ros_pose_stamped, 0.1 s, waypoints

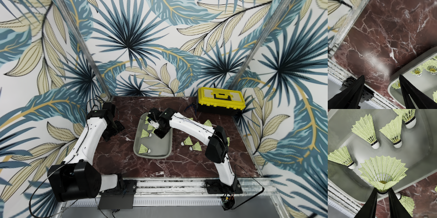R 282 61 119, 10 11 -99, 78 -63 1, 24. L 261 344 159, 12 11 -99, 70 -72 0, 74. Camera -43 58 798, 62 -2 -78, -1 -100 2
right_pose: {position: {x: 0.2822, y: 0.0606, z: 0.1191}, orientation: {x: -0.899, y: -0.431, z: -0.069, w: 0.028}}
right_gripper: {position: 0.0238}
left_pose: {position: {x: 0.2610, y: 0.3438, z: 0.1590}, orientation: {x: -0.923, y: -0.376, z: -0.076, w: 0.030}}
left_gripper: {position: 0.0735}

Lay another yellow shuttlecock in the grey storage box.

right_pose: {position: {x: 0.2713, y: 0.0919, z: 0.1035}, orientation: {x: -0.823, y: -0.562, z: -0.064, w: 0.052}}
right_gripper: {position: 0.0120}
left_pose: {position: {x: 0.2603, y: 0.3439, z: 0.1582}, orientation: {x: -0.922, y: -0.377, z: -0.080, w: 0.031}}
left_gripper: {position: 0.0739}
